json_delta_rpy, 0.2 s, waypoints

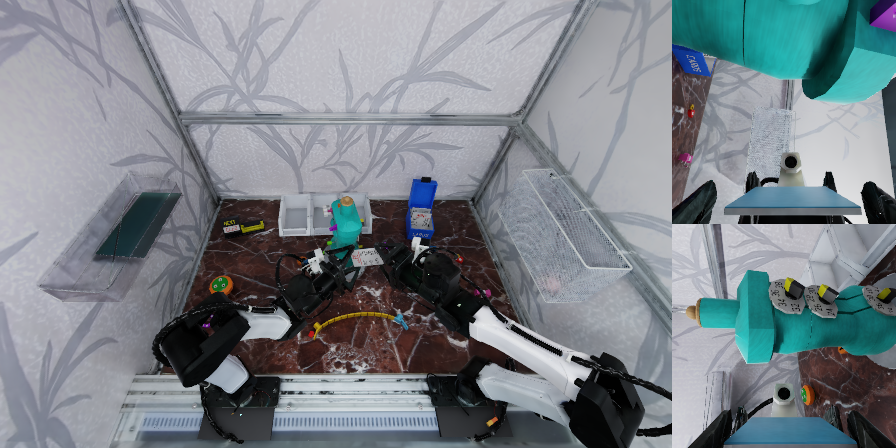R 289 -70 252, 73 64 -23, -9 -24 -97, 71. L 288 2 232, 68 -73 10, 9 22 97, 88. Camera -120 57 887, 63 -1 -77, 0 -100 1

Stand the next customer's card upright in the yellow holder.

{"right": {"position": {"x": -0.8, "y": 0.1, "z": -0.8}, "rotation": {"roll": -0.5, "pitch": 0.1, "yaw": 0.3}, "grip": 0.74}, "left": {"position": {"x": 0.5, "y": 0.1, "z": 0.3}, "rotation": {"roll": -0.4, "pitch": 0.0, "yaw": -0.6}, "grip": 0.73}}
